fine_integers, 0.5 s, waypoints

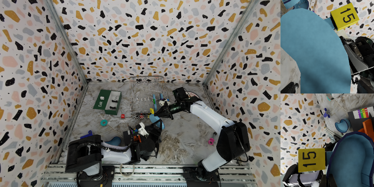R 269 -38 221, -17 90 -40, -30 -43 -85, 3. L 208 -53 204, 86 -50 -6, 10 4 99, 81. Camera -110 67 870, 64 -1 -77, 1 -100 2
26890,-3753,22101,-19868,1945,3651,319,20831,-5287,20425,14239,9036,7273,8133

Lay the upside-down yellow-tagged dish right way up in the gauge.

26656,-3722,21795,-20064,1464,3385,0,17402,-2368,20678,14886,8737,7846,8234
